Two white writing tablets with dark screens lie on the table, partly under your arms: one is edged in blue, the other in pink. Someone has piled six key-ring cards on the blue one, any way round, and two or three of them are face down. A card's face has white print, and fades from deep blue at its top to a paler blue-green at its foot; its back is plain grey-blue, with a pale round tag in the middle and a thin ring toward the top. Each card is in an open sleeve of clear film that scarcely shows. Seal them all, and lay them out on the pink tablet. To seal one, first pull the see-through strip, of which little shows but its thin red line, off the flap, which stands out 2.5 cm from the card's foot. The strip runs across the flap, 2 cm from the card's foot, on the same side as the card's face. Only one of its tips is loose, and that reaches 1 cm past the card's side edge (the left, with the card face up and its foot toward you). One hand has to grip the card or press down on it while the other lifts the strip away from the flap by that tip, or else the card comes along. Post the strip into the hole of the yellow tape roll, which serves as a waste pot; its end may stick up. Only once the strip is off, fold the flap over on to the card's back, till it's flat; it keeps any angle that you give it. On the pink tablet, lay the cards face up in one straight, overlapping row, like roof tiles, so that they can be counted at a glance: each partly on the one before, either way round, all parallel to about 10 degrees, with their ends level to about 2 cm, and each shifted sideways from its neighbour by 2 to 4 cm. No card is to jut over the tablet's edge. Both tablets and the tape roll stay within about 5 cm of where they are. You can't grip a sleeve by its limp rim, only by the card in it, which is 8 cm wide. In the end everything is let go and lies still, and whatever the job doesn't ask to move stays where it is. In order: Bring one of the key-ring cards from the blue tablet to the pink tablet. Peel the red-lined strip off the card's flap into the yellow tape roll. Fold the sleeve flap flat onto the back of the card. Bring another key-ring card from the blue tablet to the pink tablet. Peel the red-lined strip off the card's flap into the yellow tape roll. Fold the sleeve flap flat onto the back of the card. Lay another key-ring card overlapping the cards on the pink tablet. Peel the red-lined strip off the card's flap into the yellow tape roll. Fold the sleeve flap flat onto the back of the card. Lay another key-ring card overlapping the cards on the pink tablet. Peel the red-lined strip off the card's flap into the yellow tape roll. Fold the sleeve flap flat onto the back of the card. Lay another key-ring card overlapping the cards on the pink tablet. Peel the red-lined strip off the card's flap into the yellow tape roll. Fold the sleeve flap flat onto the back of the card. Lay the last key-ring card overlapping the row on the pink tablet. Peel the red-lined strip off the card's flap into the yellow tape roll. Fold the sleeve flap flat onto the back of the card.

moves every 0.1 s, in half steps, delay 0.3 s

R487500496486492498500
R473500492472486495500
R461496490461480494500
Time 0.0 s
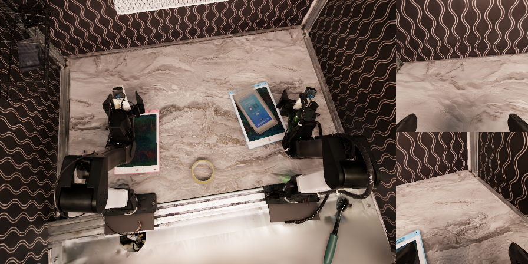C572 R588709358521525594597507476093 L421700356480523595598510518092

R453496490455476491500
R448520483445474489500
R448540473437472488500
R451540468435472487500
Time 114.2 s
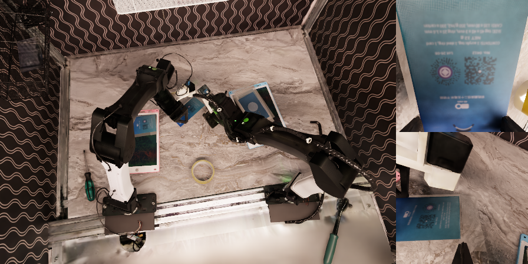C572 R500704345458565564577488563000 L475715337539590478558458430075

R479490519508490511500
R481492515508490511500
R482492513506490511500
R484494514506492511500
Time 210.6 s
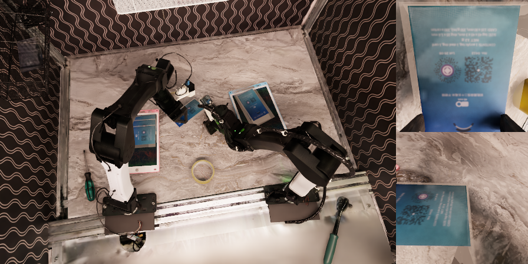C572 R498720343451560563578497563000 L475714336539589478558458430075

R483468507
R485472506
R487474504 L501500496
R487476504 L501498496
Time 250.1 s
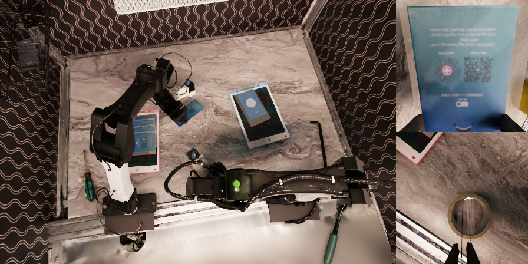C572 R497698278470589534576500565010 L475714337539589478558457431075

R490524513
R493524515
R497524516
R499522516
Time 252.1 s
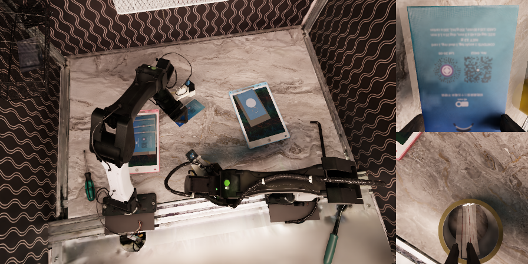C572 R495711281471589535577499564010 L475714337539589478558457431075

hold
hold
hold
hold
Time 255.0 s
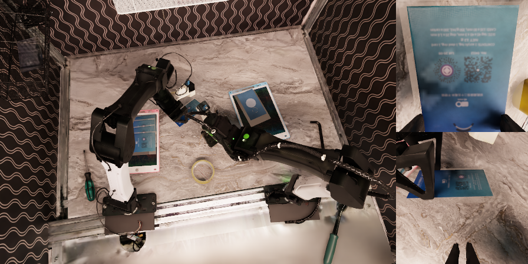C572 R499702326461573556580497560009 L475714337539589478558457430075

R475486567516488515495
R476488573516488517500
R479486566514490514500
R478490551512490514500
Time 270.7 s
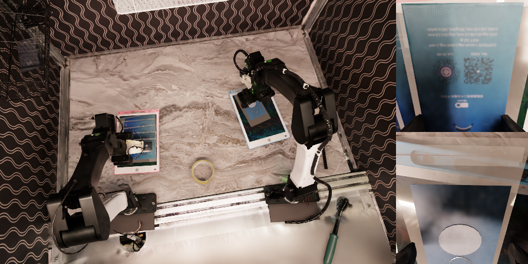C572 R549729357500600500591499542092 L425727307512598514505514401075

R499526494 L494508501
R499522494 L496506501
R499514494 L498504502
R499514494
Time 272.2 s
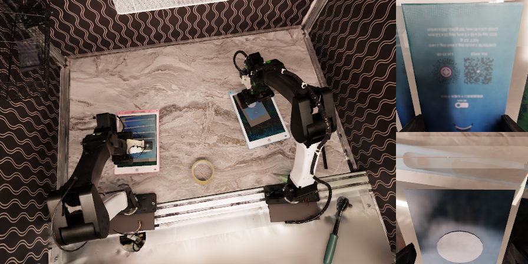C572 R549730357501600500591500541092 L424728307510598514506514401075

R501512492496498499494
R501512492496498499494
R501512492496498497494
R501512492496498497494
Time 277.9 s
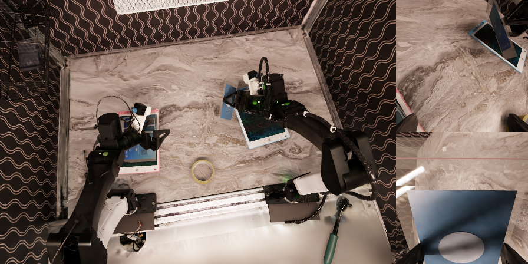C572 R520704348423554533561578515076 L459696323569549553572463441091

R452392496529480545500 L546450518498508453500
R452396496527478543500 L546448518493510454500
R455400493525478543500 L544448517493512456500
R455398491526474541500 L544446515490516460500
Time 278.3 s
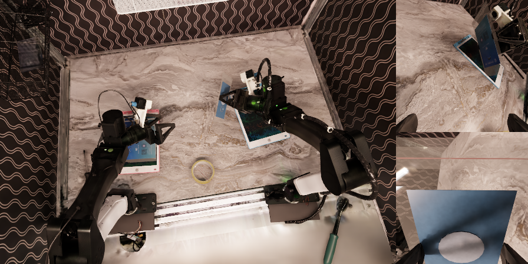C572 R515698347413538531545587520076 L466692325579536550561444444091

R456396487526472539500 L544442515492520462500
R456396485526470537500 L544434515492522462500
R456394485526470537500 L544430515494524465500
R456388487529468535500 L544432513494524465500
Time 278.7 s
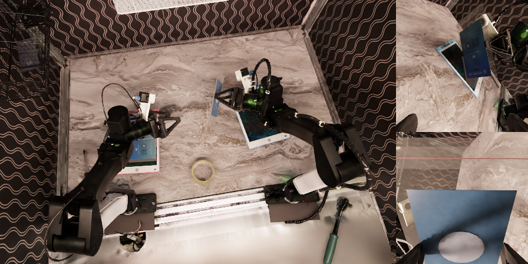C572 R509693346406523525529593524076 L472690328587526543546426451091

R457384489531468535500 L543434511491524466500
R458382485533468536500 L541436511491524466500
R460386483531468535500 L541436509491526466500
R474402484530476529500 L528444505500518474500
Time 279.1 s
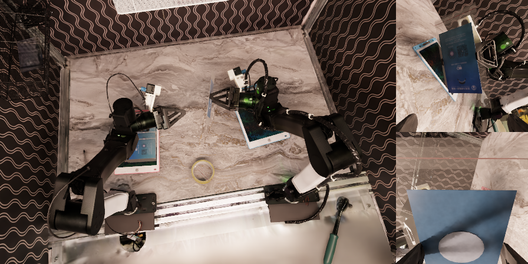C572 R502689344401511513514596526076 L479685331594515532528414457091

R488412488529486523500 L515454496507512483500
R498422489528492517500 L503460492514506490500
R499428494526496512500 L501468494515504494500
R499436496525496510500 L501474496515502496500
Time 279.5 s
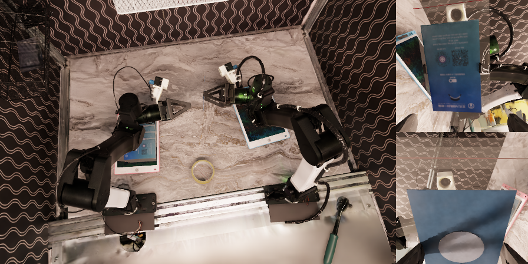C572 R497683343400499501499596529076 L485681334597505522512407466091

R499438496523496510500 L501476496515502496500
R499442496521498509500 L499478496515502496500
R501452496517500507500 L498484498511502498500
R501466494511500506500 L498490498506500499500
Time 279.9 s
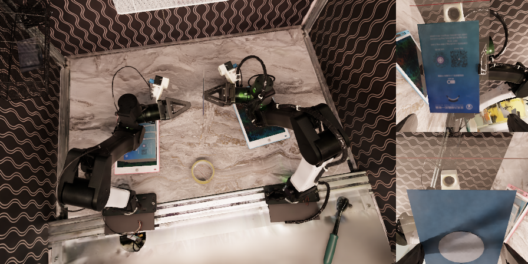C572 R497681343400496499496595532076 L485679333598502520509407465091

R500482498506500503500 L500496500
hold
R500506502
R500506502
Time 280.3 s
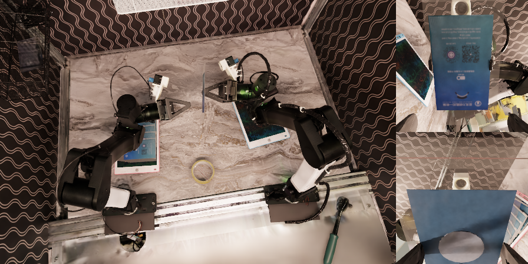C572 R497674342400492498492591540076 L485677333598500519508408461091

R500506502
R500506502
R500506502
R500506502
R500506502
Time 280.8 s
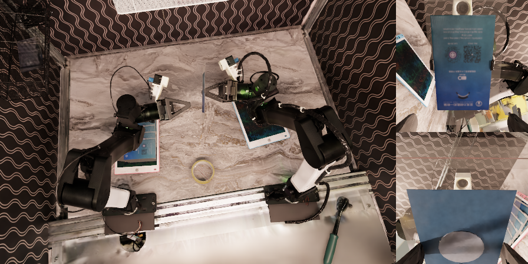C572 R497673342400492497492591541076 L485677333598500519508409460091

R500506502
R500506502
R500506502 L520502503
R500504502 L536500506498502502500
R500504502 L545498509
R500504502 L536502514
L526512516495496503500
L522520516493496503500
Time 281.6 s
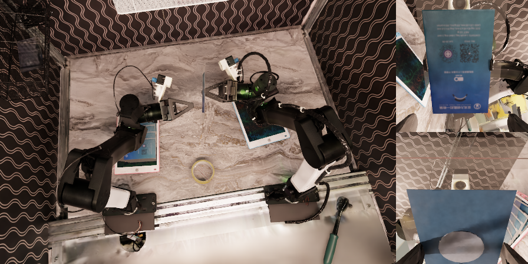C572 R497674342400492497492591540076 L489676332599500517507409459091

L516520515493496503500
L516518513495496503500
L514516512495496503500
L514514512
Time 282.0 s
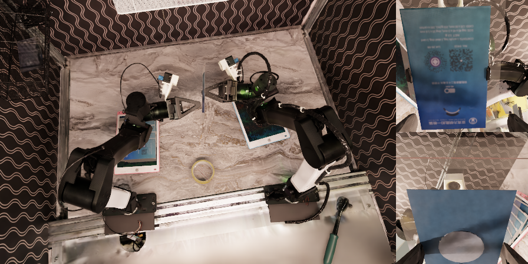C572 R497674342400492497492591540076 L493675332599500516507409458091

L516516513
L516516513
L516518513
L510516512
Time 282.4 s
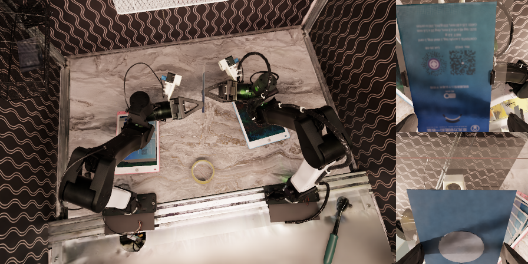C572 R497674342400492497492591540076 L495675332599501517508409459091

L511514510
L509514508
L509514508
L509514508
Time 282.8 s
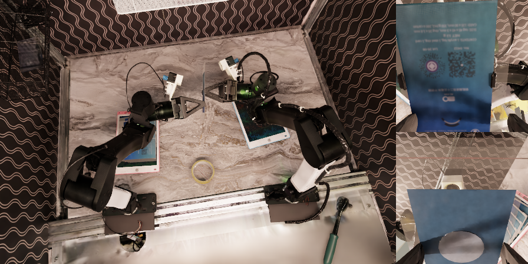C572 R497674342400493498492592539076 L496675333598501518509409459091

L509514508
R498498498 L507514507
R499496496 L505512505
R499494494 L501508504
R499494494 L500506502
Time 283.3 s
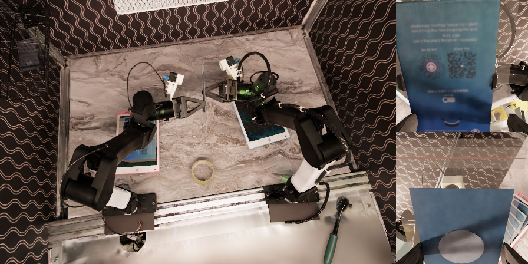C572 R497675343400493499493592539076 L497676333598501517509409459091

R499494496
R502496500 L496496499
R506496503 L496496499
R506498503 L496496499
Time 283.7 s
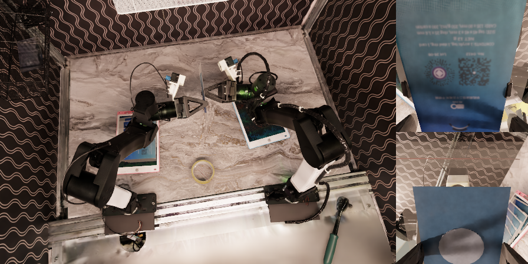C572 R496675342400493497492592539076 L498678334598502518510408461091

R506498503 L496494499
R504498503 L496496497
R502498502 L498496498
L498496498
L498496498
L498496498500500498470
L498496498500500498470
L498496498500500498484
L498494498502502498487
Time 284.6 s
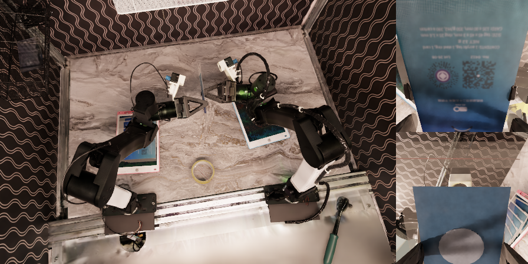C572 R496674342400492497492592539076 L498678334598503518510408461085

L498494498502502498487
L498494498502502498487
L498494498
L498494498
L498496498
L498494498
L498496498
L498496498
L500496498
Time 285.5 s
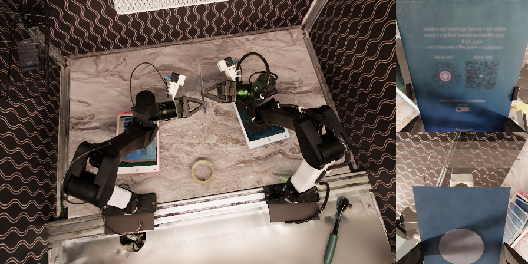C572 R496674342400492497492592539076 L498678334598503519510408461075

L500496498
L500496498
hold
hold
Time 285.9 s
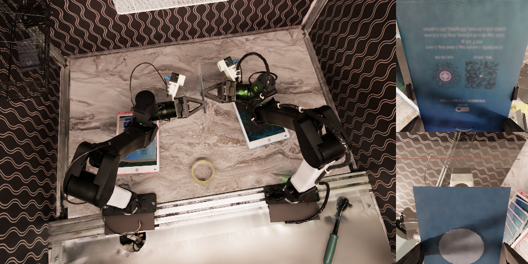C572 R496674342400492497492592539076 L498678334598503518510408462075

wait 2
R502502500500500500517
R502502500500500500517
R502504502500500500511
L501514506491494503490
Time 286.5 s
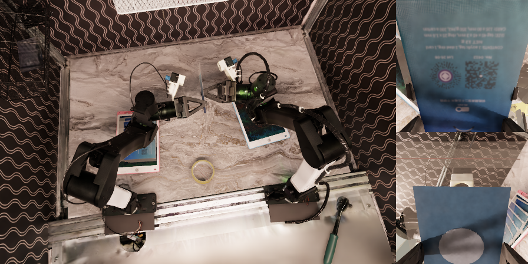C572 R496674341400492497492591540079 L498677334598502518509409461075

L501518508489492504490
L501516508489494504490
R529506499500504500500 L501516506489494504490
R559508501500510500500 L501512504491496503490
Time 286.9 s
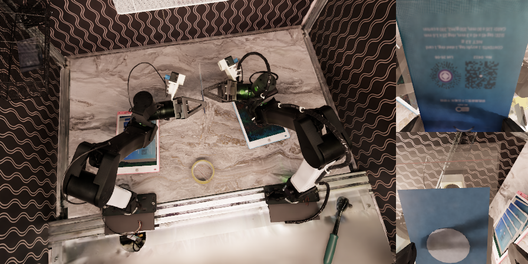C572 R496674342400492497492591540092 L498675333599499515506410456075

R581510501498512500500 L501508504496496501490
R584504495501522496500 L476518500498494512490
R575500488505530495500 L450530496500490524490
R555508485508534487500 L446544497502488537490
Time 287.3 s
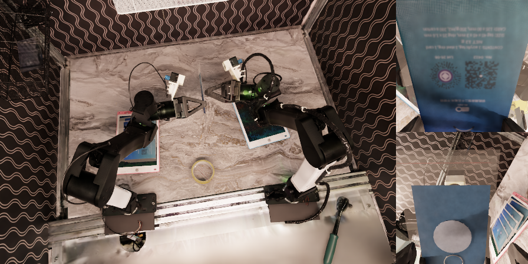C572 R501676343400493502494592540092 L498677334598501517508409460075

R537524494509538479500 L453558502502488547490
R524540504507538469500 L471576503497494554490
R517554505506538462500 L474580508497498558490
R515562505503534454495 L473574506498502561490
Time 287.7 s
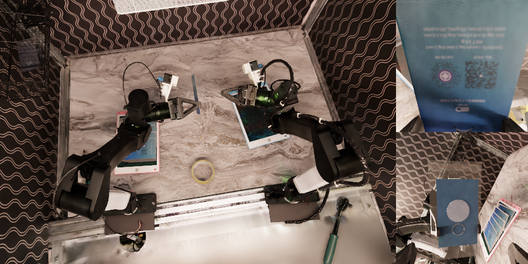C572 R513675342401495516503590544092 L492679334597511523520411460075

R512568500502530450495 L471570503498506561490
R511570496501524445494 L472568499496514560490
R511566494501520443494 L472572497494518560490
R513556496503516444494 L473576494491524557490
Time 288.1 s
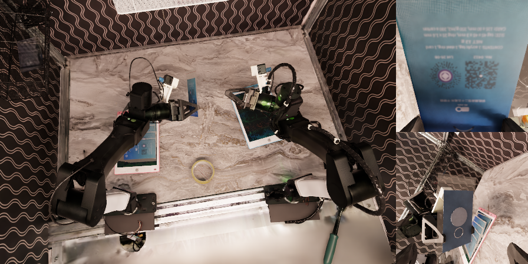C572 R517677343407507535525584548089 L488687335589537526545419461075

R513546496505512442494 L473574490487528555490
R513542494507506442494 L476566488487534553490
R514540490505502442494 L476560486486538550490
R514540488505500442494 L479558482484542548490
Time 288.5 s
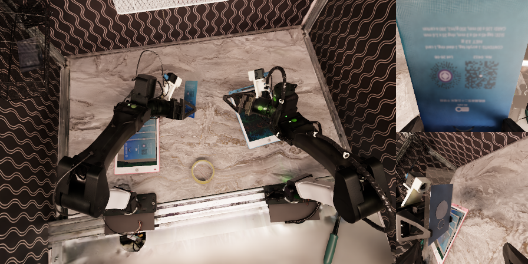C572 R518685343416529545550573546080 L484695337577560521563434459075

R514538486505498442494 L477558480482544546490
R516534486505494442494 L478556476479546541490
R516534486503492442494 L478554476476548537490
R516534486501490441494 L478550476474548534490
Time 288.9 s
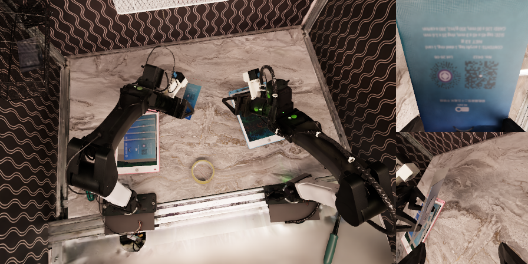C572 R520689343427549548568555548072 L481702339562578508570449450075

R515540484499488441494 L478548474472550532490
R517544484497486441494 L477546470471550532490
R517544484497486441494 L477544468469550531490
R496546487497486443494 L481532469474536524490
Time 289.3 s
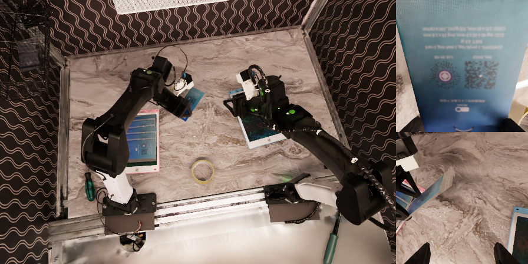C572 R521691343440563549578533553063 L478708340547588491567458439075

R475548490499484445494 L485520467479524515490
R461542494497490459494 L489510468483512507490
R464534496496496475494 L496506477485508504490
R472522499498500486494 L501506482488504502490
